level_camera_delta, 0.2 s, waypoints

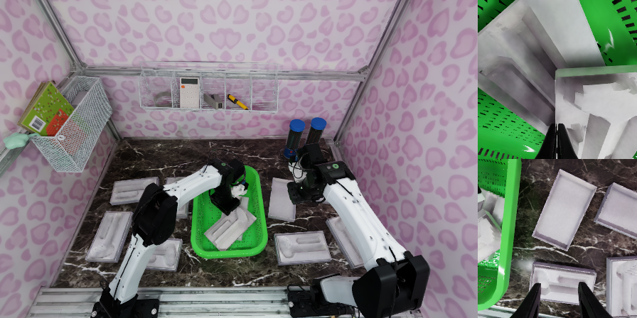R 201 668 400, -7 95 32, 98 -1 22, 36. L -36 829 420, 10 99 -13, 71 -16 -69, 2. Camera 876, 1 77 64, 100 -1 0

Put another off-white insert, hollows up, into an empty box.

R496496500499499504518 L498476504501498493498
